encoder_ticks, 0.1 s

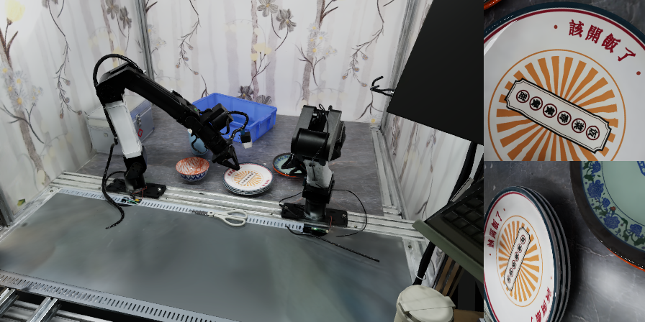R joints -12 53 23 -54 -50 -14, 142 -203 71, 20 74 -65, 18 -67 -72, 37. L joints -65 82 41 -13 10 11, 119 -25 70, 8 -60 -80, -99 -15 1, 0. Camera -883 -285 732, 83 20 -52, 23 -97 0
1914,2654,2304,1434,1483,1884,37,1308,2977,2518,1899,2161,2175,0

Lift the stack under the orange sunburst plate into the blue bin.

1915,2656,2294,1419,1447,1888,36,1307,2975,2534,1905,2154,2166,0
